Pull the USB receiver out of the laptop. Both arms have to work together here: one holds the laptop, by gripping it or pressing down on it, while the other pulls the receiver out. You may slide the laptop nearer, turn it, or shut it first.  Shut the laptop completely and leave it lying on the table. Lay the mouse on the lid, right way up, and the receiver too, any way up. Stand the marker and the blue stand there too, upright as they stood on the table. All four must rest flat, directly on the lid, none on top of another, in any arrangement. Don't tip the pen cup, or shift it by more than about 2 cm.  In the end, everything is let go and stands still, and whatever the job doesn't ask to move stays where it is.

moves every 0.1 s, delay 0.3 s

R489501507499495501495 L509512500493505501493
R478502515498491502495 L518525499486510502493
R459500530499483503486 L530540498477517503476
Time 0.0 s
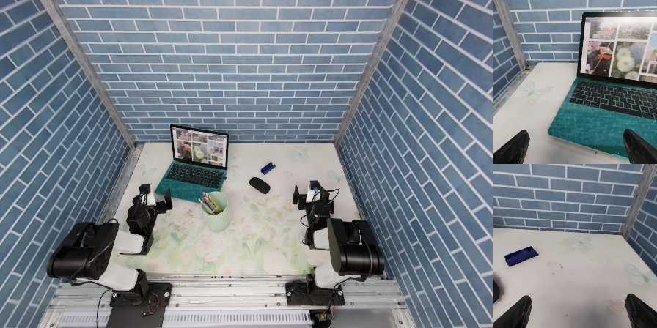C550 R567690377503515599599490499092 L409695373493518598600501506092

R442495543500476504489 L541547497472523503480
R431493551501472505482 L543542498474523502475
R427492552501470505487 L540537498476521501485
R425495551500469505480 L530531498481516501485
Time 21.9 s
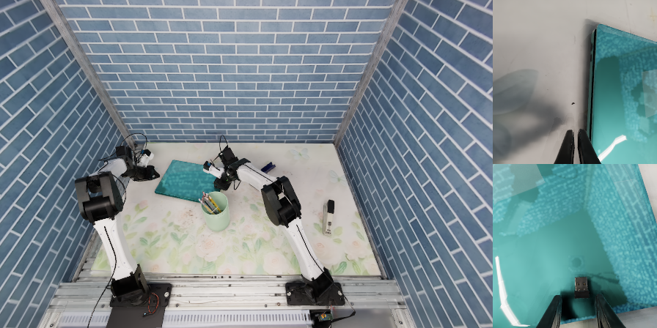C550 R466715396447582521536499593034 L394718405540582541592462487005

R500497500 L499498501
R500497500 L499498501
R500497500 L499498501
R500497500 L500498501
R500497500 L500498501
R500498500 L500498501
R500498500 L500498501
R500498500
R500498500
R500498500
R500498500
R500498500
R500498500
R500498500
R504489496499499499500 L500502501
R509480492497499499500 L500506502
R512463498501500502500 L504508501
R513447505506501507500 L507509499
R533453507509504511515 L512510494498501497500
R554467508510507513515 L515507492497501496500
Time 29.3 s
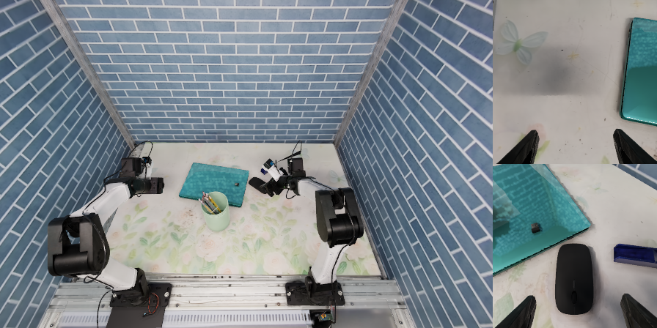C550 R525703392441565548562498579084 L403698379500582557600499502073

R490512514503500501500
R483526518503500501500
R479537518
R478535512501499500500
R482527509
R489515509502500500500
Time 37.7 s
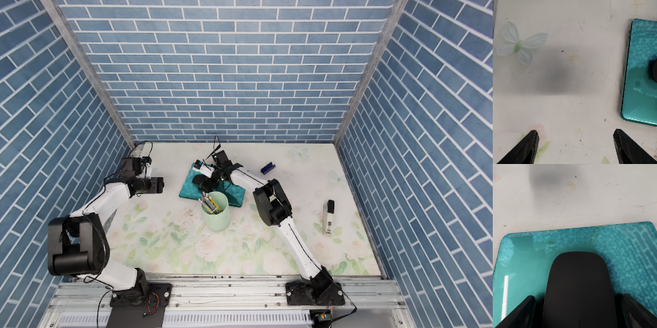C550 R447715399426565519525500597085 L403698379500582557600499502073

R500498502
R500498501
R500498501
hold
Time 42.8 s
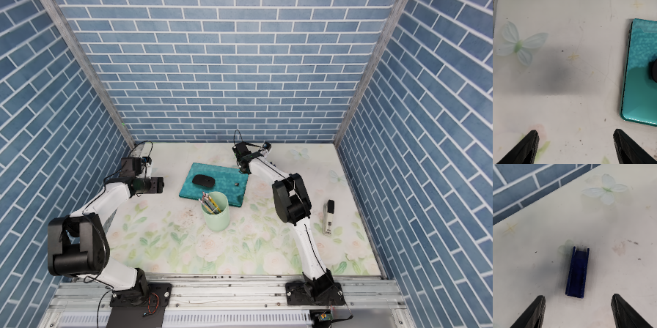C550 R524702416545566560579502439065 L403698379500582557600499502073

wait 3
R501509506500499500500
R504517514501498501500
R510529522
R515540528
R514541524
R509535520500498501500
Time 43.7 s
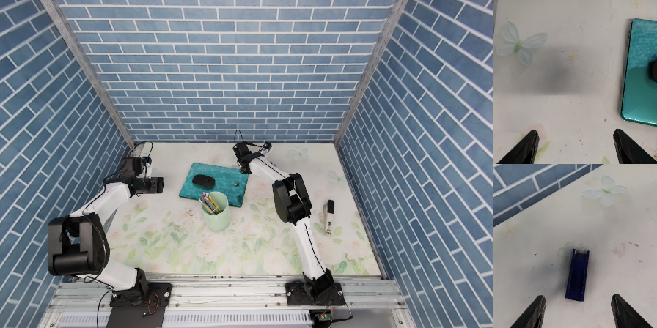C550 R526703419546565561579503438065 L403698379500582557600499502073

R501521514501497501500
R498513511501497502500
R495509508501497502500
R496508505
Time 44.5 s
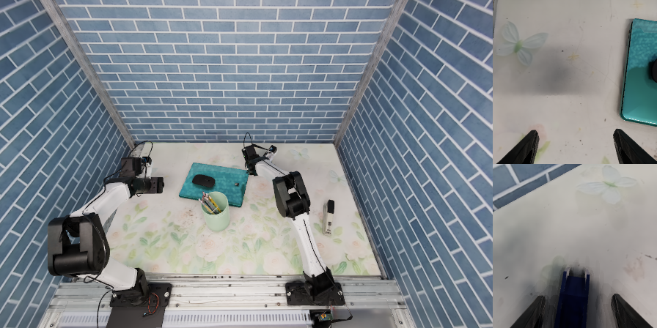C550 R533715425548564560577501437065 L403698379500582557600499502073

R495508503499498501500
R494507503499498502500
R495506503499498502460
R496501503500498502460
R497496504502499501460
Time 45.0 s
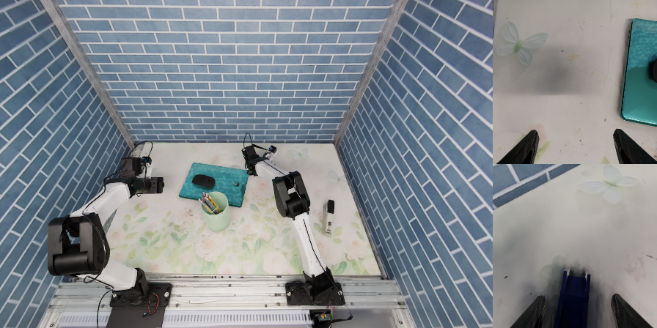C550 R533717425548565559578500437065 L403698379500582557600499502073

R497494504502499501472
R498495503502500501474
R500495502501500501474
R500496501501500500474
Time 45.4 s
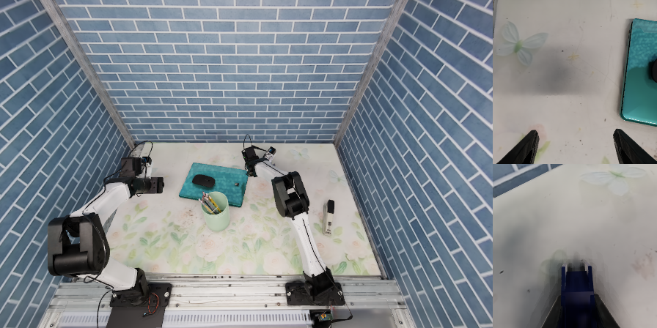C550 R532718425546566559579500439027 L403698379500582557600499502073

R500497500
R500497500
R501497500
R501497500
R501497500
R500498500
R501498500
R501498500
R501498500
R500498500
R500498499
R501498500
R501498500
R501498500
R500498500
R500498500
R501498500
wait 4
R501486498
R501473496499501499490
R494459494498497500490
R486450494497493501490
R476455493495478502490
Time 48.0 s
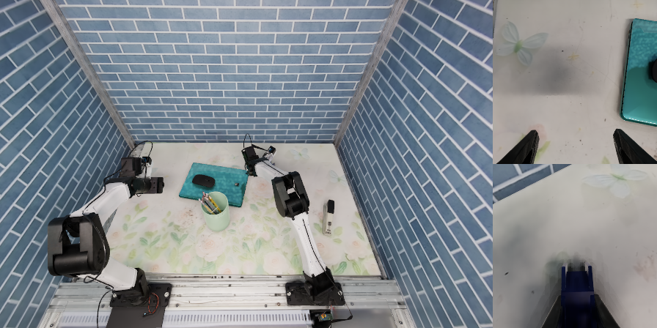C550 R532717425546566559579500439027 L403698379500582557600499502073

R464466491492463503490
R455486479487453502490
R450500473484449502490
R448509467481448502490
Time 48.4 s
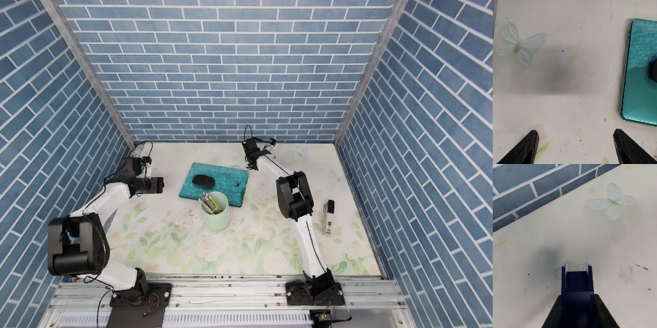C550 R530701424538567563586499449026 L403698379500582557600499502073

R447511462479447502490
R446507463481447503490
R446503462482447504490
R444501465488447505490
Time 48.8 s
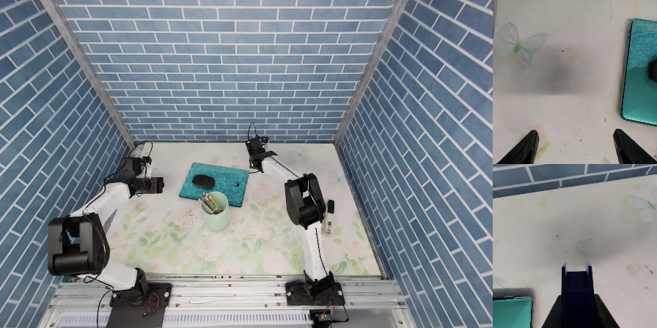C550 R520699416510577562599494492027 L403698379500582557600499502073

R442498468493447507490
R441493470502446510490
R442490468507446513490
R444495463509446515490
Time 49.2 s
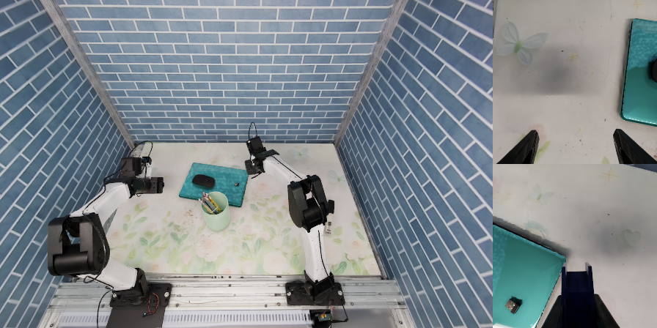C550 R508700408483585550593496537027 L403698379500582557600499502073

R445499462509446516490
R445501461508446517490
R446500458508446517490
R449500459507447517490
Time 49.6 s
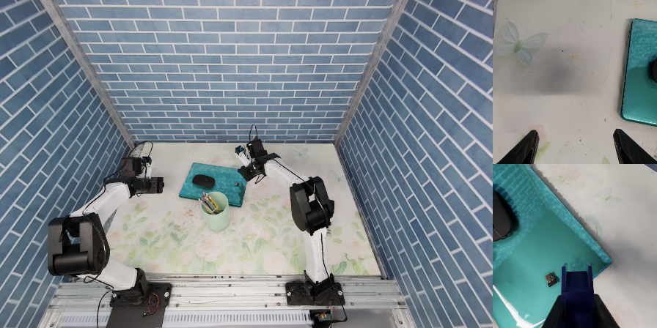C550 R496699399455580539566500575027 L403698379500582557600499502073

R453506458505449517490
R460514467504458514490
R466520475503467512490
R473531480499480509490
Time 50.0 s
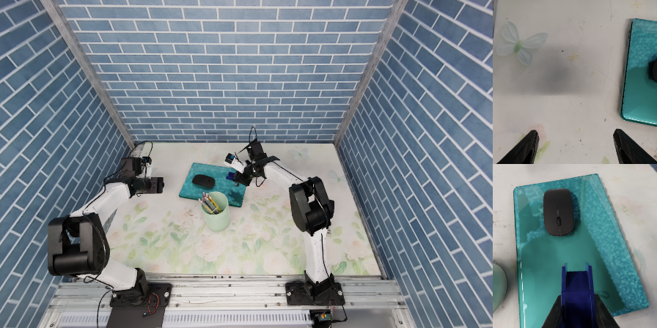C550 R485697390433571521526496597027 L403698379500582557600499502073

R477539485496489506490
R481539487495493506490
R486539486494494505490
R489533486493495504490
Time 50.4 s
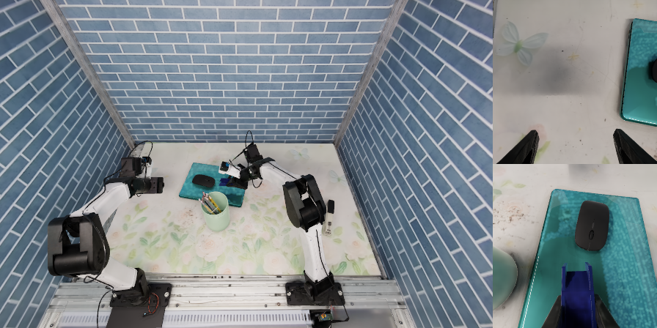C550 R479702388426567510505492600027 L403698379500582557600499502073

R490527486493495504490
R491521485493495504490
R492519483492496503490
R493519482491495503490
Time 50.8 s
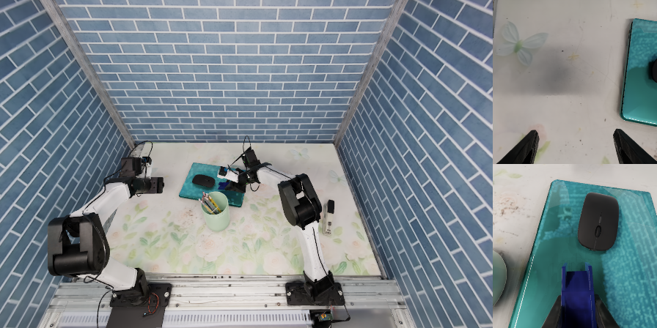C550 R477709388426567509505491600027 L403698379500582557600499502073

R493518483491495503490
R493518483491495503490
R492518483491496503490
R493518483491496503529
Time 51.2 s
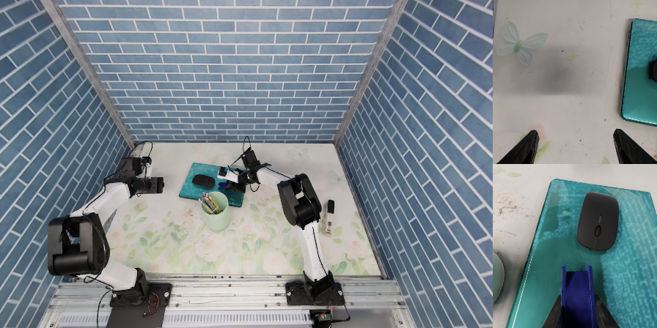C550 R477709388426567509505491599027 L403698379500582557600499502073

R493516485492496503529
R495510488494497503525
R497503493497498502500
R499498497
R499498500
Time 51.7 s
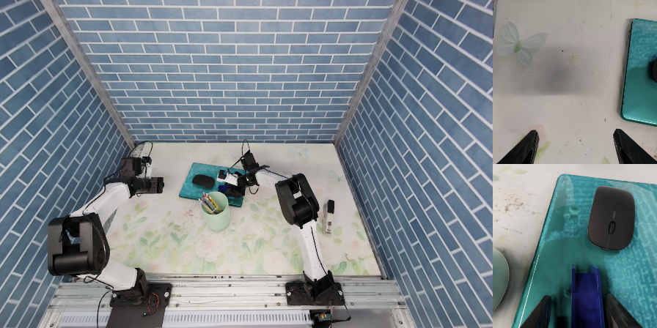C550 R476714384425566503501497600054 L403698379500582557600499502073

hold
hold
hold
hold
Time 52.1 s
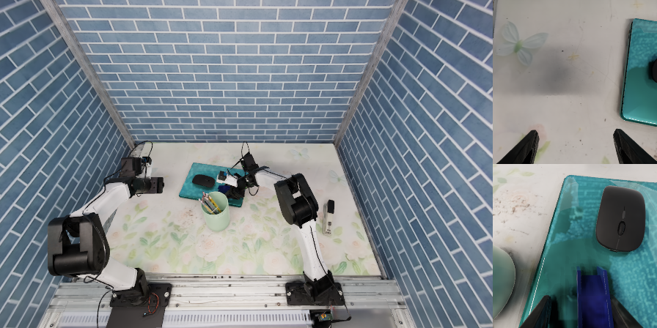C550 R476714383424565501500499600054 L403698379500582557600499502073

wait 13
R502490503499500499500
R505481504
R510468509500501499500
R517460511501504500500
R533460507503513501500
R548459505505523502500
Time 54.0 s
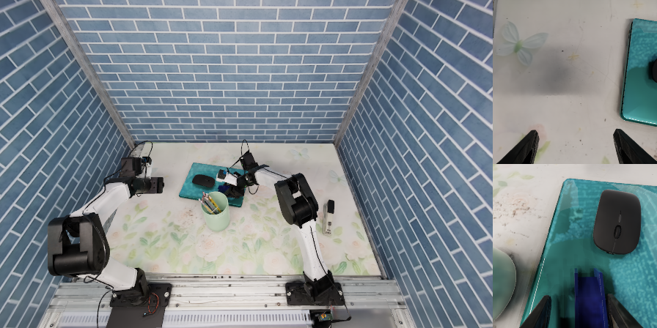C550 R475711384424565501500499600054 L403698379500582557600499502073

R569468493504532502500
R578476488504537501500
R584484483502539501500
R585487482502539500500
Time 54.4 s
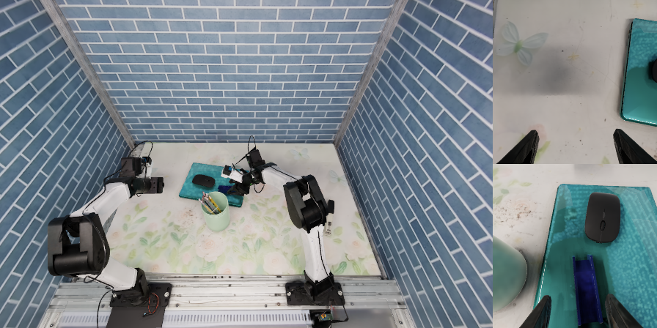C550 R487702382426566513516499599054 L403698379500582557600499502073

R585490479501538500500
R586494474499537499500
R585496472498537499500
R584498470498537499500
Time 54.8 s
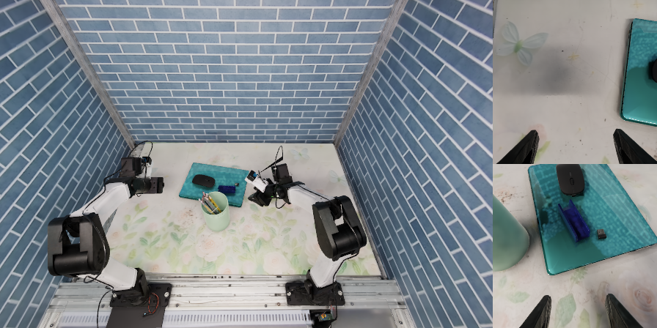C550 R514701371437568538552500586054 L403698379500582557600499502073

R583500468497538500500
R582502465497538500500
R580502465498537501500
R577502464498535501500
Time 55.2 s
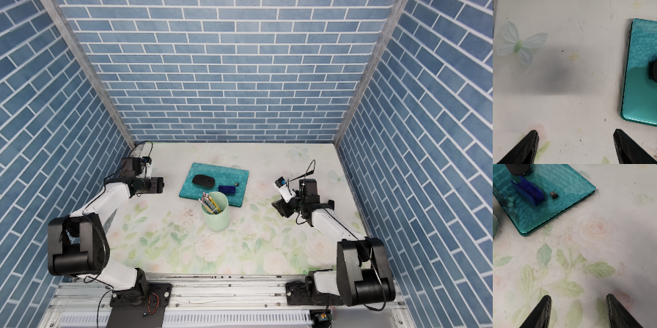C550 R541698362456568559580499560054 L403698379500582557600499502073

R575500466499534501500
R573498468500532501500
R563499473500527501500
R552500478500522501500
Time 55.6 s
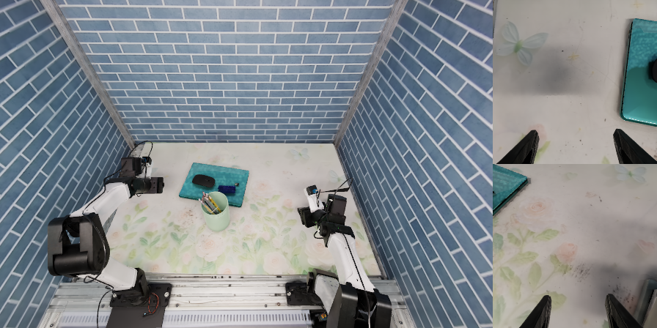C550 R569695353484566574597498523054 L403698379500582557600499502073

R535502485500514501500
R525501489500510501500
R515500493501506500500
R510499495501504500500
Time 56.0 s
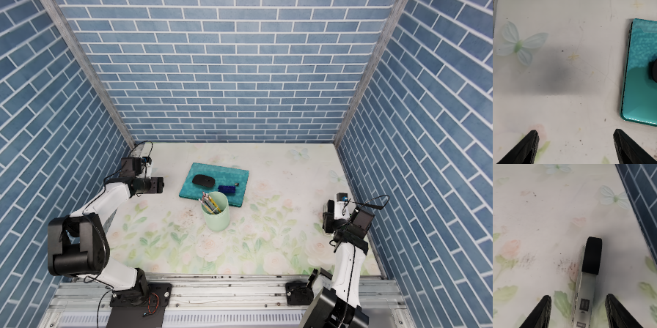C550 R589694346507565576600499492054 L403698379500582557600499502073

R505498497
R503498498
R502498499
R501498499
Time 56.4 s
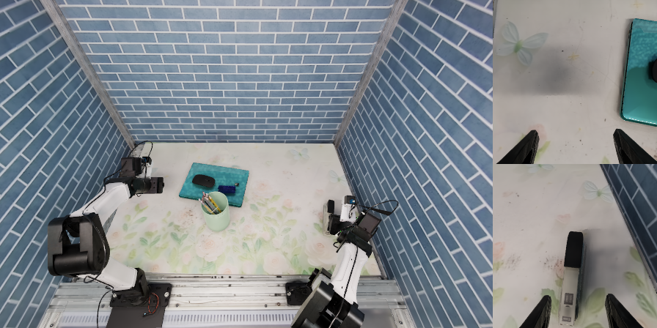C550 R593695345511566575599499486054 L403698379500582557600499502073

R501499499
R501499499
hold
hold
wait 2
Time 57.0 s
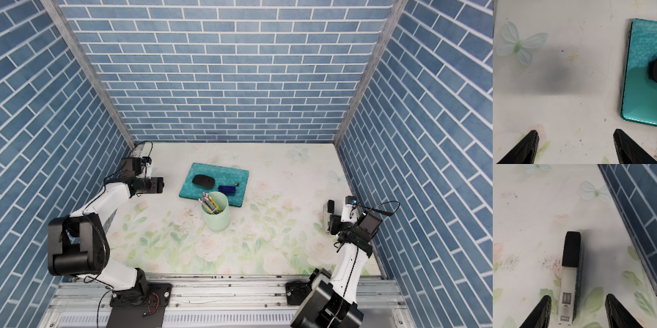C550 R593695344512565575599500485054 L403698379500582557600499502073

hold
hold
hold
hold
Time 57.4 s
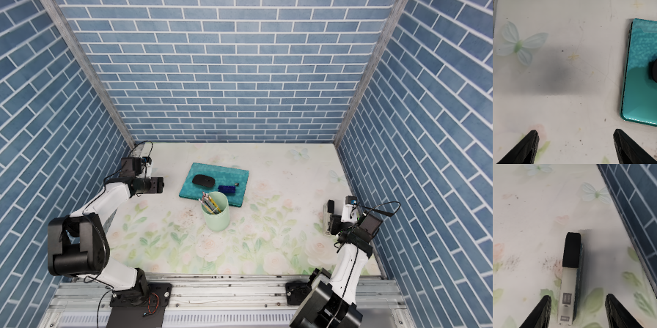C550 R593694344511565575599500486054 L403698379500582557600499502073

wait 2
R504502508503506498500
R507505516506512497500
R505520525507512497500
R506529532507510497500
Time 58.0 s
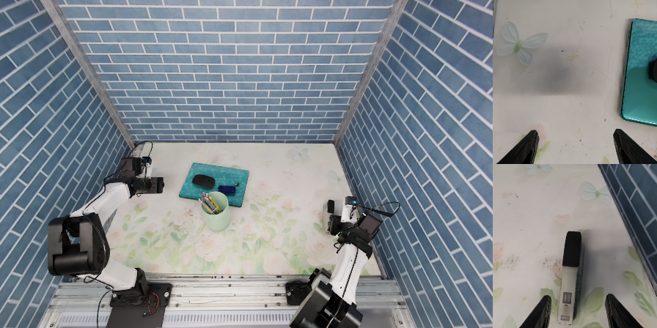C550 R593695344512564576599499485054 L403698379500582557600499502073

R508532528504507498500
R509529524503505498500
R510512520505504497500
R509501518506502497500
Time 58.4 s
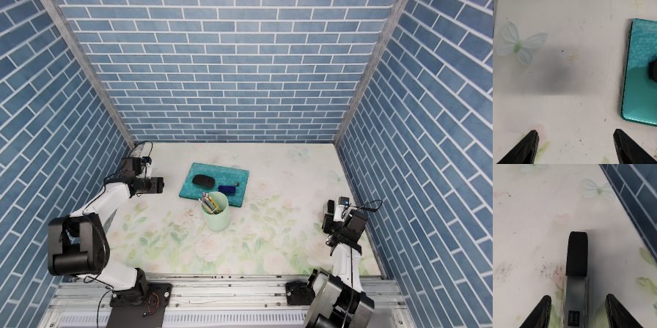C550 R591709350514566574598500481054 L403698379500582557600499502073

R506498512504502498500
R503501507501502499500
R501501505
R501501503
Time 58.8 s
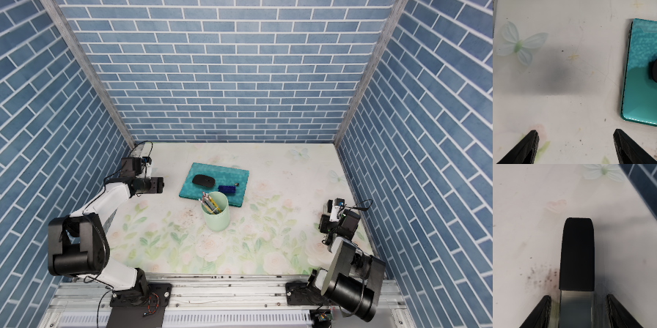C550 R593714354516565574598499480054 L403698379500582557600499502073

R501500503
R502500503
R502500503
R502500503
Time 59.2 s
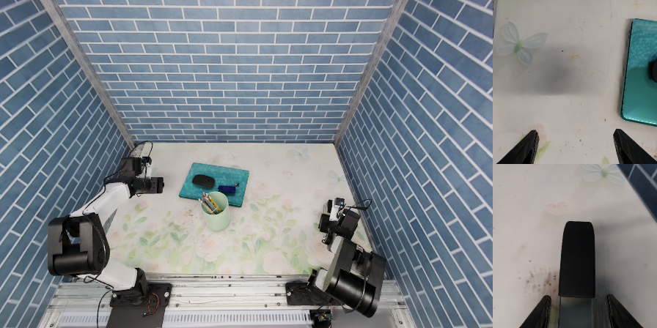C550 R593714354516565575598499480054 L403698379500582557600499502073

R501499502500501500460
R502498502501501500460
R502497503501500500464
R502497502501500500474
R502497502501500500474
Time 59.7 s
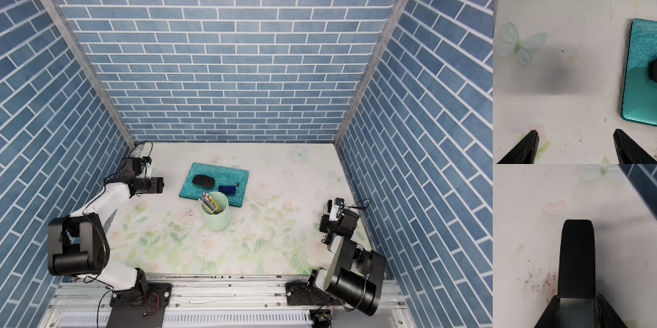C550 R592715354516565574598500479026 L403698379500582557600499502073

R502498502501500500474
R501498502
R501498502
R501498502
R501498501
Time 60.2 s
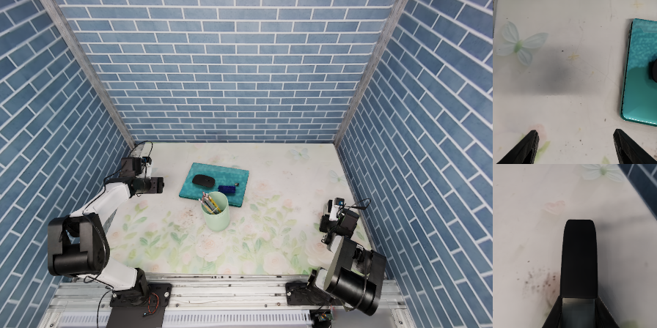C550 R593715354516565574598500479026 L403698379500582557600499502073

R500498501
R500498502
R499498502
R500498501
R500498501
R500498501
R499498502
R500498501
R500498501
R500498501
R500498501
R501498501
R501498501
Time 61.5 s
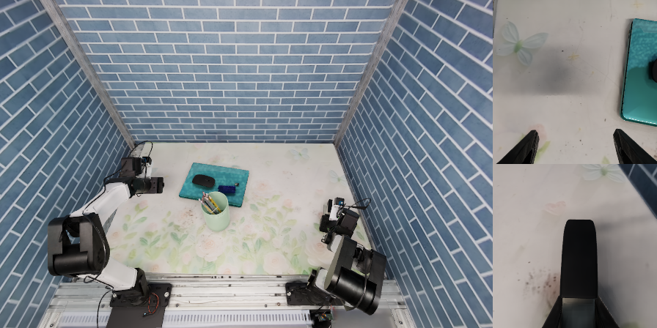C550 R592715355516565574598500479026 L403698379500582557600499502073

R500498501
R500498501
hold
R501498501
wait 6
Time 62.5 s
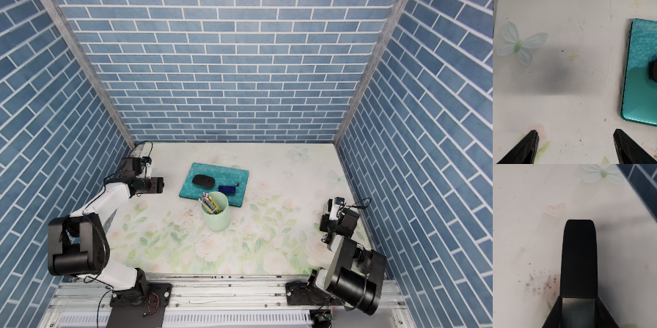C550 R593714355516565575598500479026 L403698379500582557600499502073

R499494497497501501490
R498487494495501502490
R496466495496501501490
R494453496497500501490
R479459505497493500490
R465472513495486501490
R443492523494477501490
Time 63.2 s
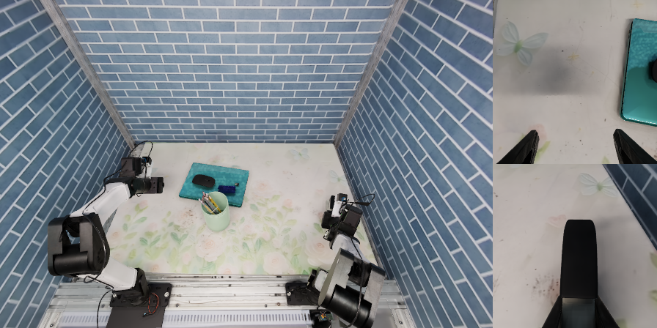C550 R593702356518562576598499478026 L403698379500582557600499502073

R431499530495473500490
R423501534496469499490
R421499535497468498490
R423497534498468498490
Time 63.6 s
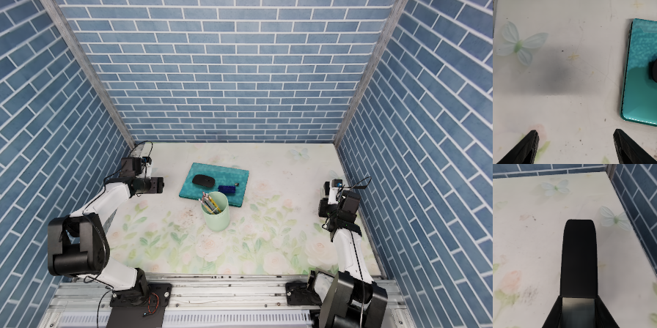C550 R578691364502562579600499499026 L403698379500582557600499502073

R422499532498467498490
R422501530498466498490
R421503529497466498490
R420504528498465499490
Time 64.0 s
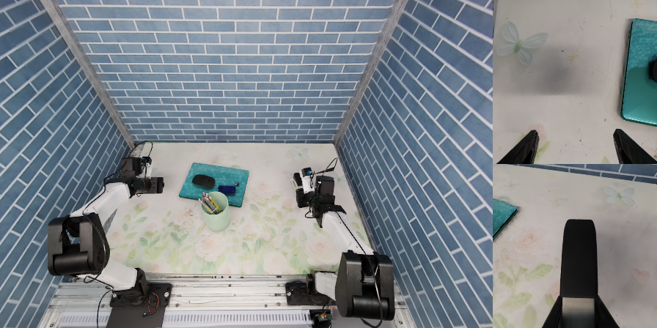C550 R552690375476564573595499532026 L403698379500582557600499502073

R420505526498465499490
R421508524498465500490
R421510521498465500490
R422513519497464500490
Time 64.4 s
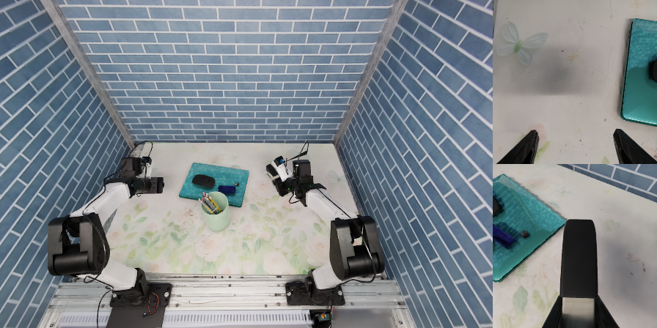C550 R528689387454565560579498562026 L403698379500582557600499502073

R423515516496464500490
R425516514495465500490
R428517511494466500490
R438517507495470500490
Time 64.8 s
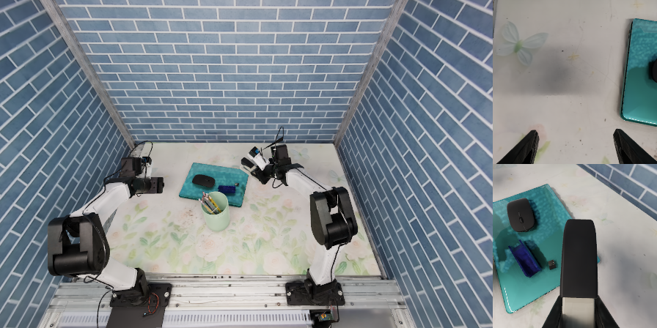C550 R503689399437565544555497583026 L403698379500582557600499502073

R448518504495474500490
R461523503497480501490
R468526506500485502490
R480544499497491501490
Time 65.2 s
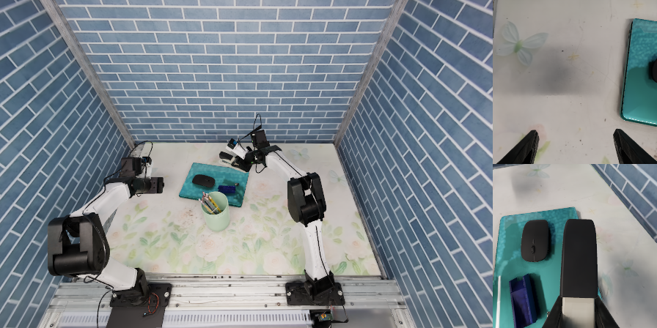C550 R482689410427563527531494595026 L403698379500582557600499502073

R486557493495494499490
R490555489494495499490
R491548488495495500490
R493539488495496500490
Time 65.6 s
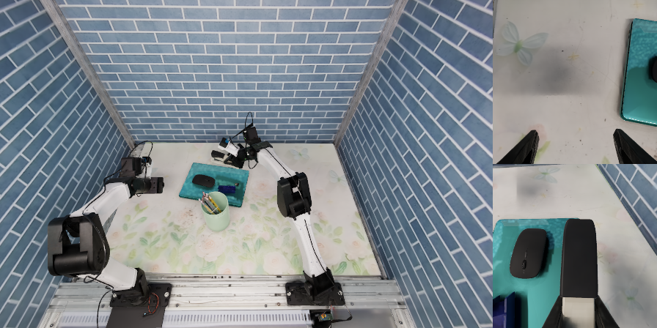C550 R476695414425562524524492597026 L403698379500582557600499502073

R494532488495496500490
R495528488495496499490
R495528487494496498490
R496528486493496498490
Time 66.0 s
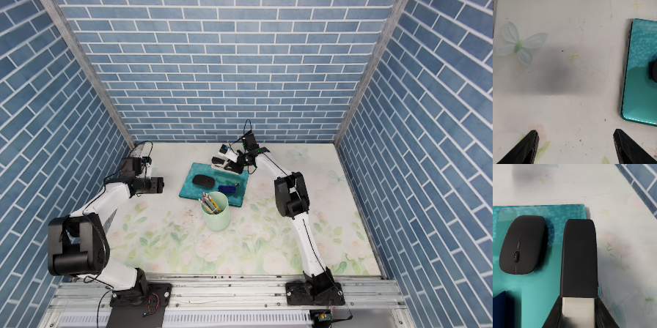C550 R476703414426563522523494597026 L403698379500582557600499502073

R496526486494496498490
R496524487494496499490
R495522487494496499490
R495522487494496499528
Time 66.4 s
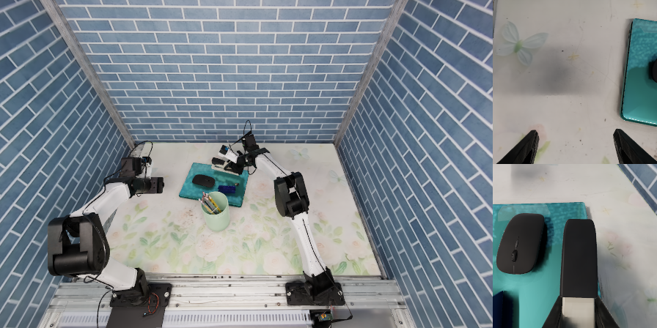C550 R476704414426563522523494597026 L403698379500582557600499502073

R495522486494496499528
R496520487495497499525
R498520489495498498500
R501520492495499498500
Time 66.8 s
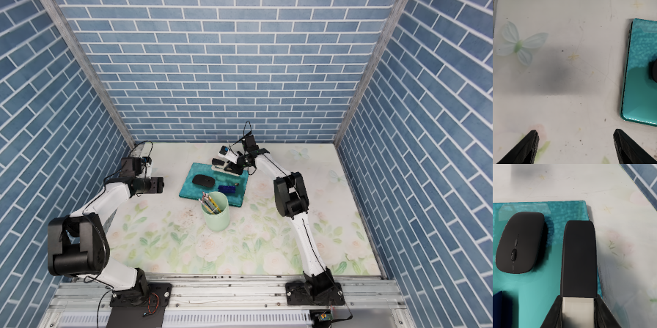C550 R475705413425563520522495597052 L403698379500582557600499502073

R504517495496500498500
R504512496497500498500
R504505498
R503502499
